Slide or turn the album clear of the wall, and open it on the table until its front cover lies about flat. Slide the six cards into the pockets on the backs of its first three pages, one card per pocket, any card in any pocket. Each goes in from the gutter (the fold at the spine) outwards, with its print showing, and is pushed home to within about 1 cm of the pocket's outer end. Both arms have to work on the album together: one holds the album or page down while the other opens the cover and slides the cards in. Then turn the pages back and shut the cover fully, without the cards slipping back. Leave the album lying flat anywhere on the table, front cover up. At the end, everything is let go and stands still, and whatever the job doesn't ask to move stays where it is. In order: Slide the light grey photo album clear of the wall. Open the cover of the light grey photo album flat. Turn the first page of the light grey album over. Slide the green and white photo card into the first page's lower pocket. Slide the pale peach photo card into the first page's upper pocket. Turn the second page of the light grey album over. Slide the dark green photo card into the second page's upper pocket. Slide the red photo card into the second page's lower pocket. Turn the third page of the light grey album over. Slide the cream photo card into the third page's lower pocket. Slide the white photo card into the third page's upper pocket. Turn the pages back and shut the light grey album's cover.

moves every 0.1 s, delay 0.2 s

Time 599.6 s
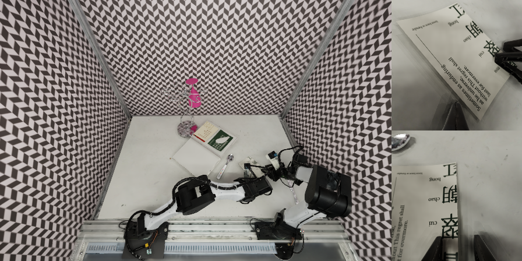C551 R597718353450569553580514559033 L576719336535570562592463489000

R495510494 L499509503
R495510494 L498509502
R497509494497500500500 L498509502
R497509493496500500500 L498509500
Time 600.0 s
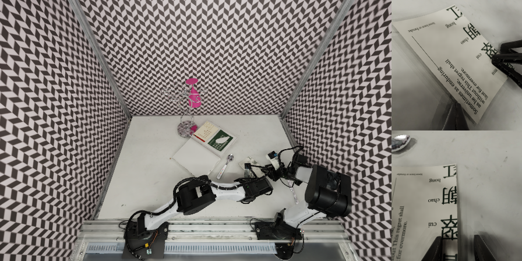C551 R597718353449568553580513559033 L577719336536569563592462490000

R498509493495500500500 L497509499499500503500
R498508493495500499500 L497509498499500503500
R499508493495501499500 L497508498499501503500
R499508493495501499500 L496508498498501503500
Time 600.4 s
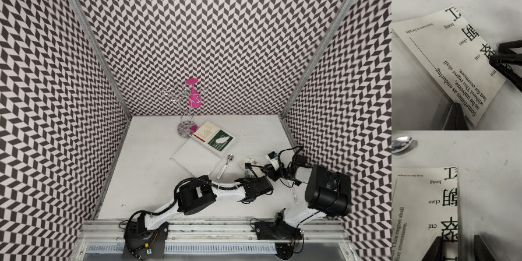C551 R596718354449566554579512560032 L577719337536569563592462490000

R499508493495501500500 L495508498498501503500
R499508493495501500500 L496508497498501503500
R499508493495501500500 L496508497498501503500
R499508493495501499500 L496508497498501503500
R499508493495501499500 L496507498
R499508493495501499500 L496507498
R499508493495501500500 L497507498
R499508493495501500500 L496506498
R499508493495501500500 L496506498
R499508493495501499500 L497506498
R499508493495501499500 L497506498
R499508493495501499500 L496506498
R499508493495501500500 L497506498
R499508493495501500500 L497506498
R499508493495501500500 L497506498
R496509491495501499500 L497506498
R494509490495501499500 L497506498
R491509487495501500500 L497506498
R490508485494501500500 L497506498
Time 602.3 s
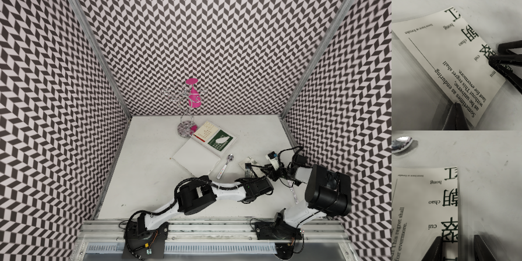C551 R596718354449566555579511561032 L577719337536568564592462490000

R491508485493502501500 L497506498
R491508484492502502500 L496506498
R490507484491502502500 L497506498
R491508484491502502500 L497507498
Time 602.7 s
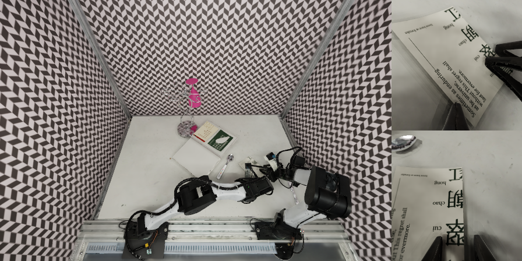C551 R595718353450566556578508562032 L577719337536568564592462490000

R491507484491502502500 L497506498
R492506484492503502500 L497506498
R493505484492503502500 L497506498
R494504485492503502500 L497506498
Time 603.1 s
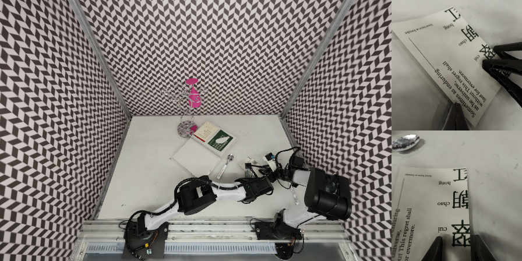C551 R593718352450566556578508562032 L577719337536568564592462490000

R496505487492503502500 L497506498
R496505488492502503500 L497506498
R496505488493502503500 L497506498
R496504488493502503500 L497506498
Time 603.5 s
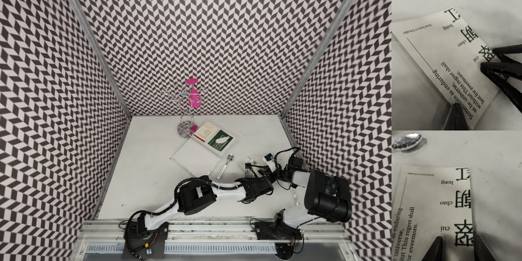C551 R592718351450567555579508561032 L577719337536568564592462490000

R496504488493502503500 L497506498
R496505488493502502500 L497506498
R496505489494501502500 L496506498
R496504490494500502500 L497506498
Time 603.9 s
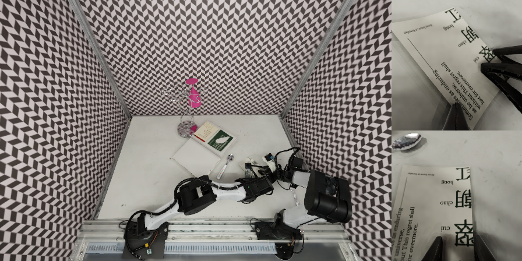C551 R592718351451567555579509560032 L577719337536568564592462490000

R496504491495500503500 L497506498
R495504492495500503500 L496506498
R495504492496499503500 L497506498
R495504492496499503500 L497506498
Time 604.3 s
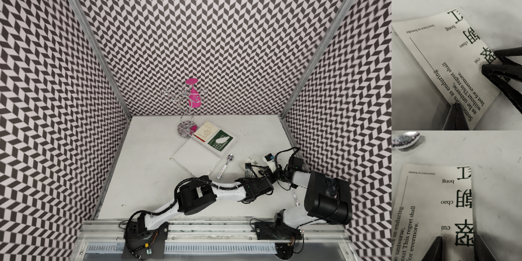C551 R593718351452568555580509559032 L577719337536568564592462490000

R495504493496499503500 L497506498
R495504493496499503500 L497506498
R495504493496499503500 L497506499
R495504493496499503500 L497506499
R495504493497499503500 L497506498
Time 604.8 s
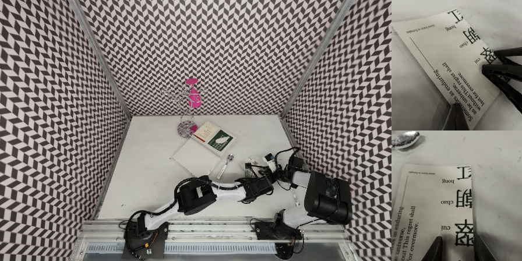C551 R593718350452568555580510559032 L577719337536568564592462490000

R495504493497499502500 L497506498
R495504493497499502500 L497506498
R497504491497503503500 L497506499
R498503489497507503500 L497506499
R498501490497506503500 L497506498
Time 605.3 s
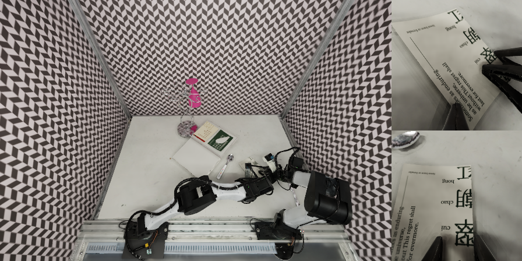C551 R593718350452569554580510559032 L577719337535569564592462490000

R498498494498504503500 L497507499
R496496495498501503500 L497507500
R495492495498500503500 L497507500
R494487495498499504500 L497507500
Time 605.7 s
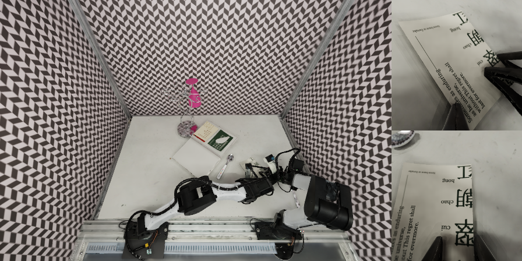C551 R593718349455570556584510554032 L577719336535569564592463489000

R492482497499498506500 L496507501
R489476499500497508500 L497507501
R487472500500497510500 L497507501
R485470499500497512500 L497507501
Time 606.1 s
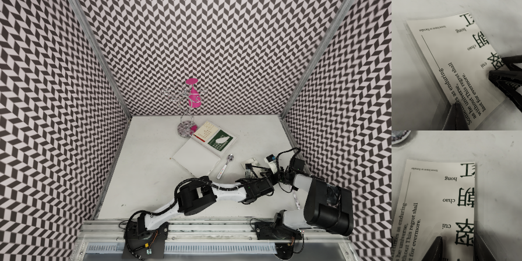C551 R594717347458573554585512551032 L577719336535569564592463489000

R483469499500496513500 L497507501
R484475500502496512500 L498507501
R484479502504495511500 L498507501
R485483503505495510500 L498507501
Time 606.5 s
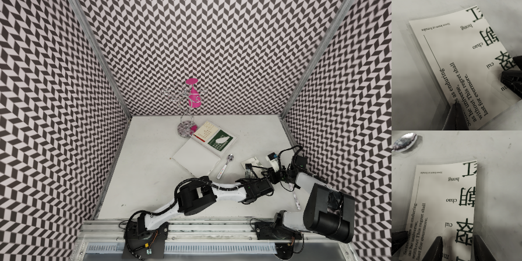C551 R594713345457574551586517548032 L577719336534569564593464490000

R485484504505495510500 L498507501
R485484504505495510500 L498507500
R485484504506495510500 L498507501
R485484504506495510500 L498507501
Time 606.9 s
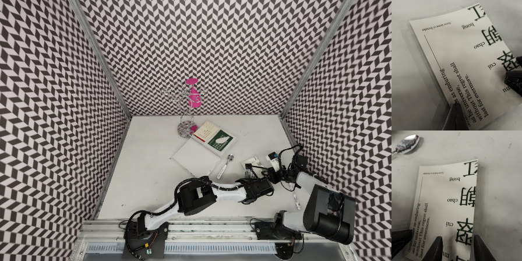C551 R594712345456575550586518548032 L577719336534569564593464490000

R485484504506495509500 L498507501
R485484504506495509500 L498507501
R485485504506495509500 L498507501
R486485504506495509500 L498507501
R486486504506495509500 L498507500
R486486504506495509500 L498507500
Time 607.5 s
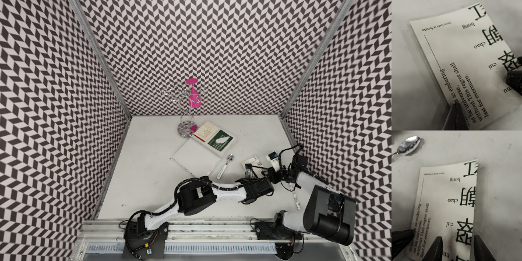C551 R594711345456574550586519548032 L577719336534569564593464490000

R486487504505494508500 L498507501
R486487504505494508500 L498507501
R486487504505495508500 L498507500
R487488504506495508500 L498507500
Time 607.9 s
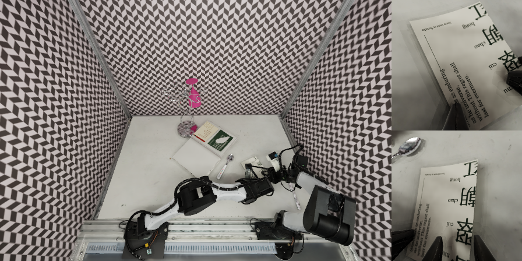C551 R593711345455574550586519548032 L577719336534569564593464490000

R487488504506495508500 L498507500
R487488504506495507500 L498507500
R487488504506495507500 L498507500
R487488504506495507500 L498507500
R487489504506495507500 L498508500
R488489504505495507500 L498507500
R488490504505495507500 L499507500
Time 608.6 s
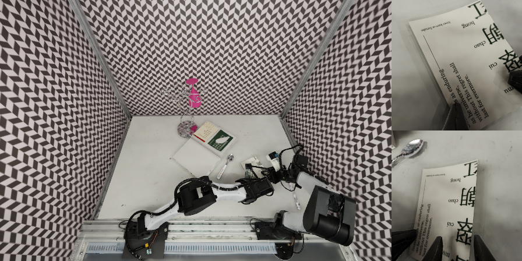C551 R593711345454573551585520548032 L577719336534569564593464490000

R489490504505495506500 L499507500
R489491504505495506500 L499507500
R489491504505495506500 L499507500
R489491504505496506500 L499507500
R489491504504496506500 L499507500
R489491504504496506500 L499507500
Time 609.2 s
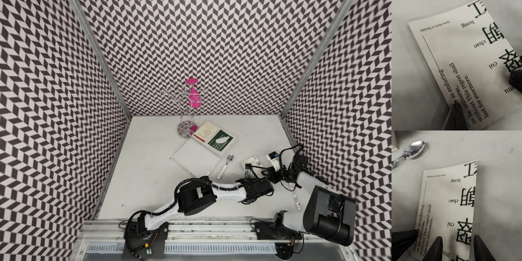C551 R593710345454573551585520548032 L577719336534569564593464490000

R490491504505495506500 L499507500
R490491504505495506500 L499507500
R489491504504496506500 L499507500
R490492504504496506500 L499507500
R490492504504496506500 L499507500
R490492504504496506500 L499507500
R490492504504496506500 L499507500
R490492504504496505500 L499507500
R490492504504496505500 L499507500
R490492504504496505500 L499507500
R490490504502496509500 L499507500
R491487504500496513500 L499507500
R490485503497496516500 L499507500
R490484503497496517500 L499507500
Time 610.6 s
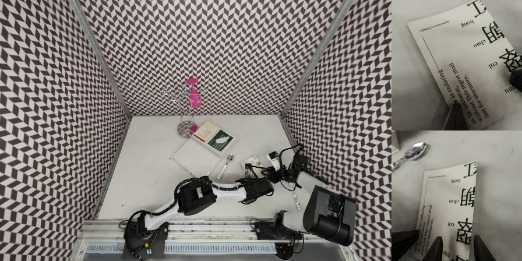C551 R592710345452572550584523549033 L576719337533569565593464490000

R488483501498496515500 L499508500
R488483500499497514500 L500508500
R486484498501497510500 L500508499
R485486497501497508500 L500508499497501499500
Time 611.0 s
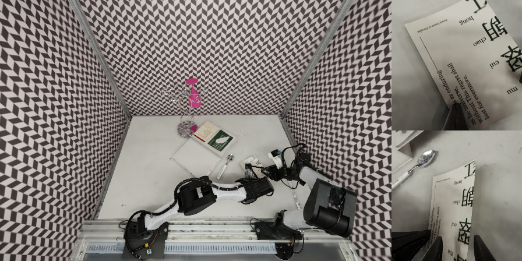C551 R591707345443568546581536547033 L576718337533568565593465490000

R485488496502497506500 L500508499497501499500
R485489495501497505500 L500508499497501499500
R487492496501498505500 L500508499497502499500
R489496497500498504500 L500509499497502500500
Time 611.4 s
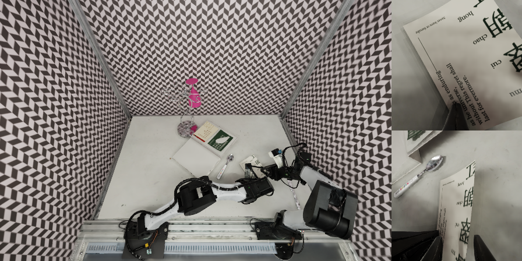C551 R589704345440566545579539548033 L576718337533568565593465490000

R491498497500498504500 L501509498497502499500
R492499497500498503500 L501509498497502499500
R492499497500498503500 L501509498497502500500
R492499497500498503500 L501509498497502499500
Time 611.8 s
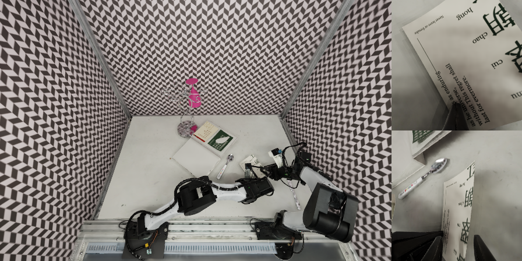C551 R588702345439565546578540548033 L576718337533568566593465490000

R492499497500498503500 L501509498497502499500
R492499497500498503500 L501509498497502499500
R492500497500498503500 L501509498497502499500
R493500498500498503500 L501509498497502499500
R493500498500498503500 L501509498497502499500
R493500498500498503500 L501509498497502499500
R493500498500498503500 L501509498497502499500
R492501497499503504500 L501509498497502499500
R494503498500509503500 L501509498496502499500
R507497513505514500500 L500507500
R515490527510515498500 L499507499
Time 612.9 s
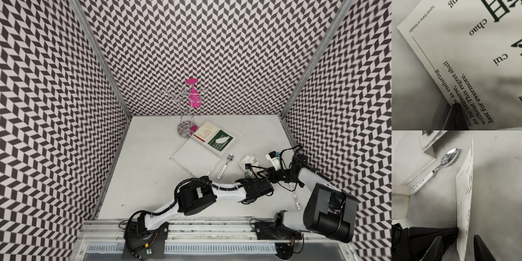C551 R582705338433563538573552543033 L576719337533568565593464490000

R517489532512512498500 L500507499
R514490531512508498500 L500507499
R513490529513505497500 L499507499
R512490527514503497500 L499507499
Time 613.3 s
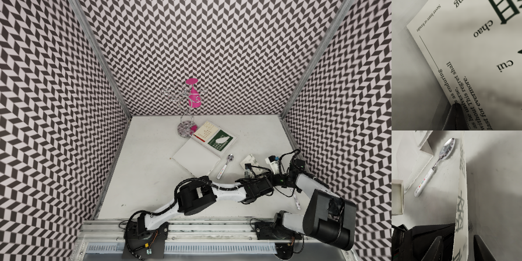C551 R580707336433562541574560530032 L576719337534568565593464490000

R511490526514502496500 L500507499
R510491525514501495500 L499507499
R510490524514501494500 L500507499
R511490524514501494500 L499507499
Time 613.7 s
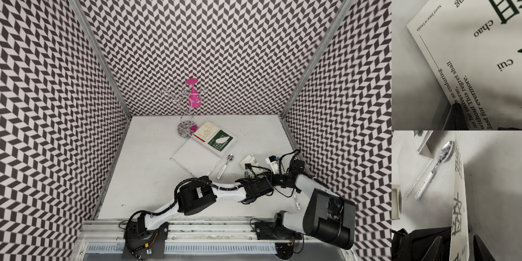C551 R580708336433561542573562528032 L576719337534568565593464490000

R511490524514501494500 L499507499
R511490523514500494500 L499507499
R511490523514500493500 L500507499
R511490523514500493500 L499507499
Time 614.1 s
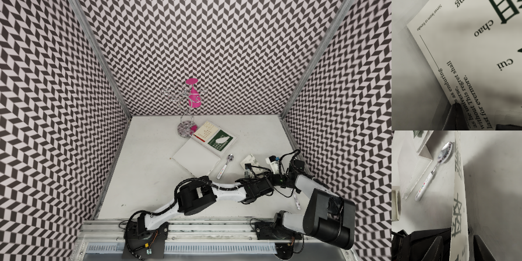C551 R580708336433560543573562527032 L576719337534568565593464490000

R510490521513500494500 L499507499
R510491520512501494500 L499507499
R510492518510501494500 L499507499
R510494515508501495500 L499507499
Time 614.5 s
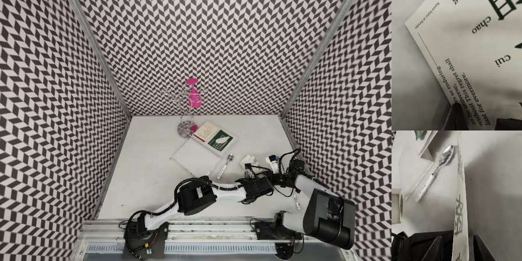C551 R580707338433559544573561530032 L576719337534568565593463491000

R508495512506501495500 L499507499
R506497508504501496500 L499507499
R504500503502501497500 L499507499
R504501501 L499507499
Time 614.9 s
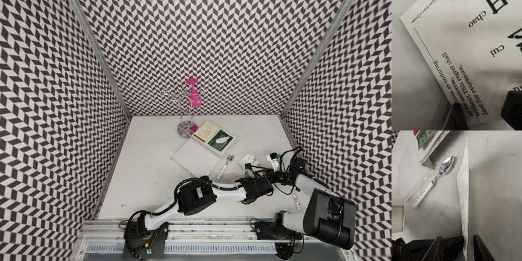C551 R581705341434558548575557534032 L576719337534568565593463491000

R503502500 L499507499
R501502499 L499507499
R501502499 L499507499
L499507499
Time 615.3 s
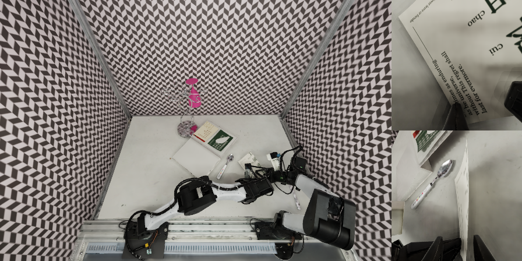C551 R582705342435558550576555535032 L576719337534568565593463491000

L499507499
L499507499
L499507499
L499507499
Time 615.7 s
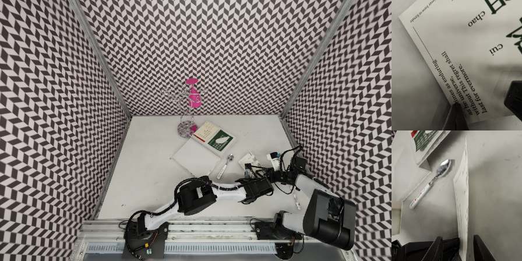C551 R582705342436559550576554534032 L576719337534568565593463491000

L499507499
L499507499
L499507499
R500501499498498500487 L499507499
R501502499496497499487 L499507499
R503503500495497498483 L499507499
R503503501494497498490 L499507499
R502504499495498499486 L499507499
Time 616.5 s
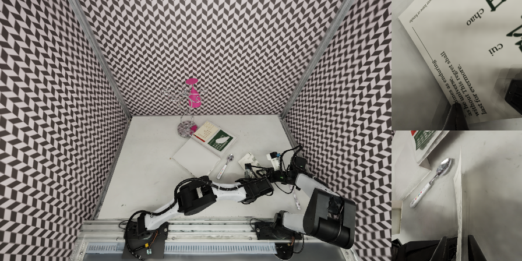C551 R582705342435560548576555535017 L576719337534568565593463491000

R501504498497498499492 L499507499
R500503497 L499507499
R498503496497499501500 L499507499
R498503496497500502500 L499507499
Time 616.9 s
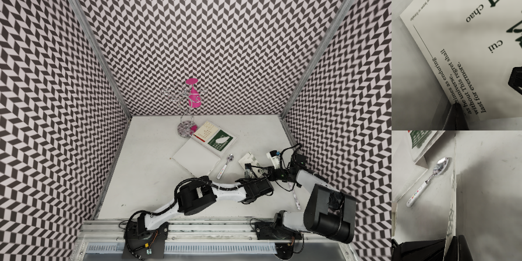C551 R584706343436562546577553536001 L576719337534568565593463491000

R499503497497500502500 L499507499
R498503496497500502500 L499507499
R499503496497500501500 L499507499
R499502496 L497501496
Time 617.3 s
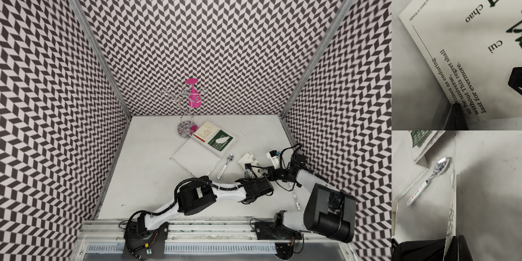C551 R584706343436562545577553536001 L576719337534568565593463491000

R499502496 L495495492
R499496496 L492486486
R499490497 L490477481
R499476497 L485468476
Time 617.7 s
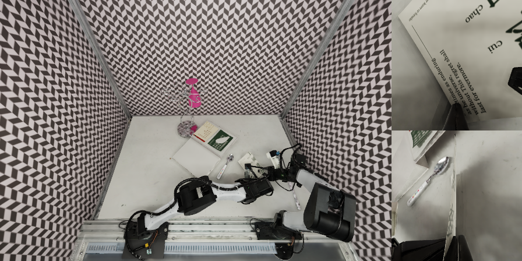C551 R584706343436562545576553536001 L576719337534568565592463490000

R500462500 L484458472
R502465504504500498500 L490459478
R502476505505500498500 L497460488503499497500
R501490503503500499500 L503459499504498493500
